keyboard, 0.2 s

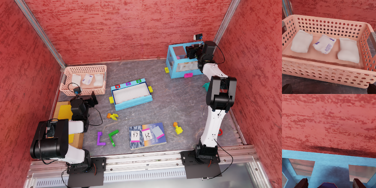R 314 685 782, -24 28 93, 97 -3 26, 52. L -359 781 482, -18 29 94, 98 -5 20, 89. Camera 887, -2 85 53, 100 2 0

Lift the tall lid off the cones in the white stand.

R> x1
